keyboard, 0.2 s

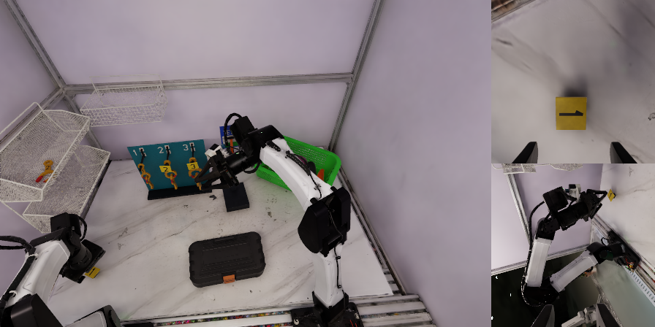R -125 497 409, -87 32 -37, 34 94 2, 33. L -507 751 275, -25 96 11, 35 -1 94, 53. Camera 822, -1 72 70, 100 1 0

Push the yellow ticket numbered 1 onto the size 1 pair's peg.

-
